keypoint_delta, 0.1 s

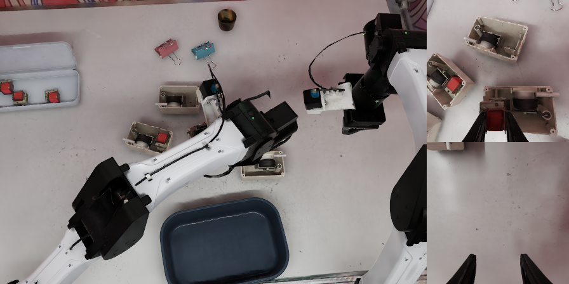R 292 776 372, -9 100 -1, -2 1 100, 49. L 0 803 343, -40 79 47, 89 22 39, 20. Camera 878, 2 93 38, 100 -2 0

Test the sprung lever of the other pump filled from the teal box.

R500500500500500495500500504 L499503501495500496508504501
